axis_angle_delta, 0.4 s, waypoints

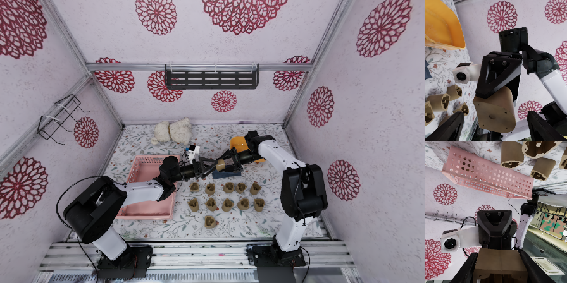R 318 -80 191, -15 93 -33, -94 -24 -25, 45. L 309 -50 203, 26 -97 -2, -23 -8 97, 71. Camera -52 -41 799, 64 -1 -77, -1 -100 0

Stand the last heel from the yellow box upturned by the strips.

right position: 0.0 0.0 0.0; gripper: 3.0
left position: 0.6 -2.1 -0.2; rotation: 0.98 0.13 0.13 0.5; gripper: 7.2
